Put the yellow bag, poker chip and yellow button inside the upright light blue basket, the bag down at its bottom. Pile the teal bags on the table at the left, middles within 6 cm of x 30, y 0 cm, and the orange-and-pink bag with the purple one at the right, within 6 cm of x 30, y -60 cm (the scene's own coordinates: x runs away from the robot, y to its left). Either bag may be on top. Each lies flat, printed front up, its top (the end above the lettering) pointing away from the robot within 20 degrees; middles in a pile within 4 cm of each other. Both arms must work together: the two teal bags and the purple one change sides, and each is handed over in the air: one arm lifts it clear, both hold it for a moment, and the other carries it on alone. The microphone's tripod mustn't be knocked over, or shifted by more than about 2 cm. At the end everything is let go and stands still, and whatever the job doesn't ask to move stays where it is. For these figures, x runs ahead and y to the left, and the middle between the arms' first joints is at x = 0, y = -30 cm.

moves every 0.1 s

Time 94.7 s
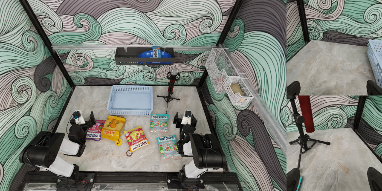C550 R570690371522512597598497478091 L406691371483508598598496517090

L506511496492501501500
L512522491485503502500
L520528485478505504500
L522533481474505505500
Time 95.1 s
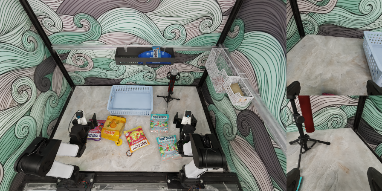C550 R570690371522512597598497478091 L411694369488518598599499512090

L527532477472506505500
L530529476472506506500
L531524474473507506495
L530521472473507506495
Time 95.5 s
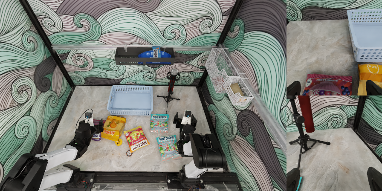C550 R570690371522512597598497478091 L424697362499538593600505499087

L527520469473506506494
L527517468473506506494
L526516467474506506494
L524514466475506506494
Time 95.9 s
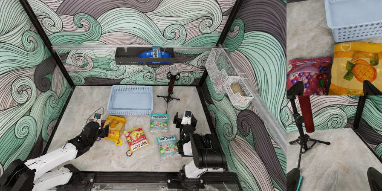C550 R570690371522512597598497478091 L437700354509558581599507484079

L523513465476505506494
L523512465476505507494
L524512465476505507494
L524512464476506507494
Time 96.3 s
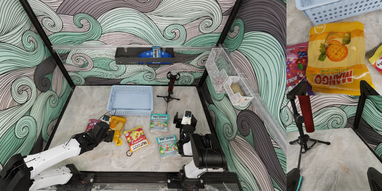C550 R570690371522512597598497478091 L448701344513574566596508473071

L524512463477506507494
L524512463477506507494
L524512462477506507494
L523512463477506507494
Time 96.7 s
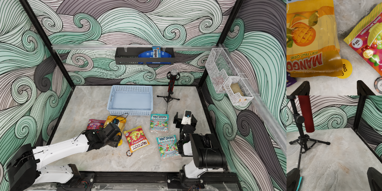C550 R570690371522512597598497478091 L459704334514587548592506461063

L523511462478506507494
L523511462478506507500
L513508472484503506500
L511507474485502506500
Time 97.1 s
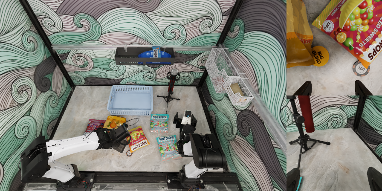C550 R570690371522512597598497478091 L467706325513594530588503453058

L510506476486502506500
L513505477487503506500
L507504482490502505500
L504503485492501505500
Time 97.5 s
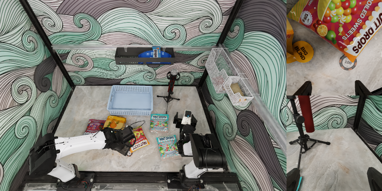C550 R570690371522512597598497478091 L473708320512597521586500449058

L503503488493501505500
L506503488493502505500
L505503490494501505500
L503502490495501504500
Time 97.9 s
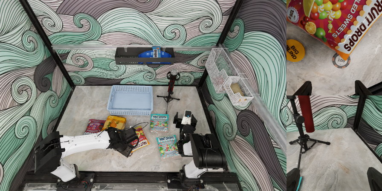C550 R570690371522512597598497478091 L476708318511598516585499447058

L502502491495501504500
L502502491495501504500
L502502492495501505500
L500501493496500504500
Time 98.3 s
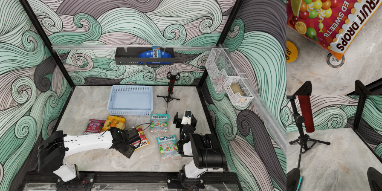C550 R570690371522512597598497478091 L478709316510599512584498445058

L497501494497499504500
L494500496498499504500
L494500497498499504500
L495500497498499504500
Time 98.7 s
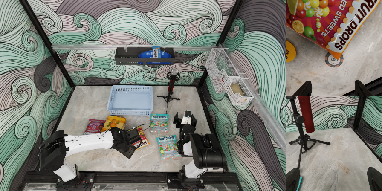C550 R570690371522512597598497478091 L479709315510599512584498445058

L495500497498499504500
L495501497499499503500
L496501497
L497501498
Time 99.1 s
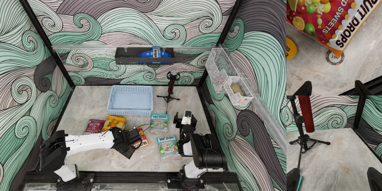C550 R570690371522512597598497478091 L478709315507599510584499446058

L498501500
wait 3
L501505502
L502510503
L503523504
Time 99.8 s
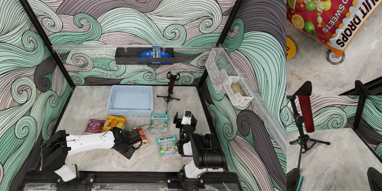C550 R570690371522512597598497478091 L478710315506599510584500446058

L504535505
L503537504
L504533504
L506522505502500497500
